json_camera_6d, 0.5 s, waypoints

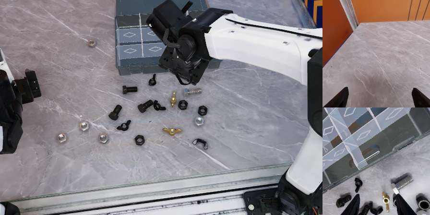R 50 -99 757, -4 7 100, 88 47 0, 54. L -391 -78 760, -37 -56 74, 93 -24 29, 95. Camera 706, 0 -49 -87
{"right": {"position": [0.050, -0.099, 0.757], "rotation": [0.469, -0.879, 0.081, 0.882, 0.471, -0.003], "gripper": 0.054}, "left": {"position": [-0.391, -0.078, 0.760], "rotation": [-0.013, -0.791, -0.612, 0.928, -0.237, 0.287], "gripper": 0.095}}

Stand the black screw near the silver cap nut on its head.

{"right": {"position": [-0.013, -0.049, 0.748], "rotation": [0.683, -0.636, 0.359, 0.729, 0.626, -0.279], "gripper": 0.036}, "left": {"position": [-0.391, -0.078, 0.760], "rotation": [-0.013, -0.791, -0.612, 0.928, -0.237, 0.287], "gripper": 0.095}}
